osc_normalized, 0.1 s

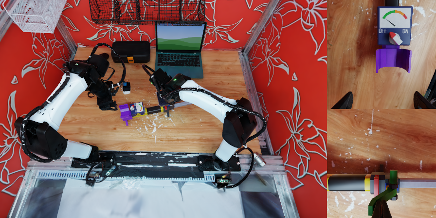R 274 -47 136, 35 8 -94, 27 -96 2, 0. L 237 199 174, 7 -24 -97, -97 -25 0, 78. Camera -154 -33 869, 46 0 -89, 2 -100 1

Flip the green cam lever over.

[-0.009, 0.006, -0.033, -0.008, 0.010, 0.001, 1.00, -0.001, 0.000, -0.002, 0.000, 0.000, 0.000, -0.62]
